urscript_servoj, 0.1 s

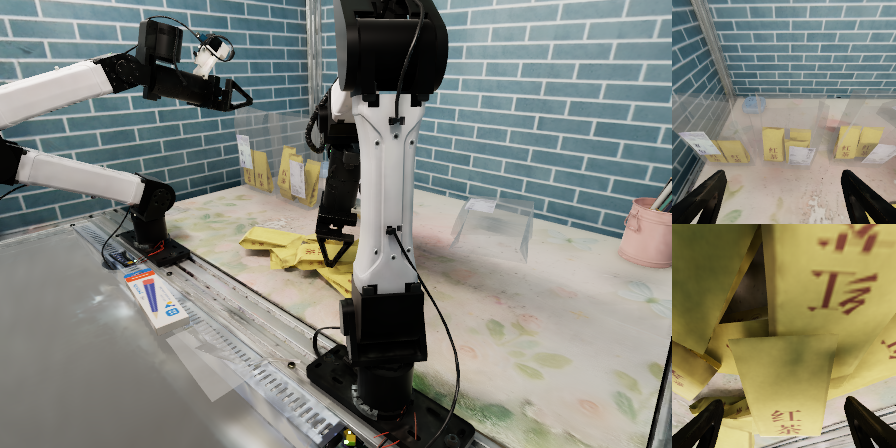R joints 50 98 64 -49 -8 99, 188 -42 54, -3 18 -98, -75 -66 -10, 91. L joints -3 26 41 -31 -3 -1, 235 301 292, 96 1 -27, 1 -100 0, 88. Camera -292 -502 377, 67 63 -39, 68 -73 0
servoj([0.8780, 1.7055, 1.1138, -0.8505, -0.1344, 1.7282]) # right
rq_move(3) # right
servoj([-0.0446, 0.4567, 0.7224, -0.5380, -0.0564, -0.0207]) # left
rq_move(11) # left

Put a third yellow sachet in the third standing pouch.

servoj([0.8740, 1.7274, 1.1155, -0.8638, -0.1492, 1.7257]) # right
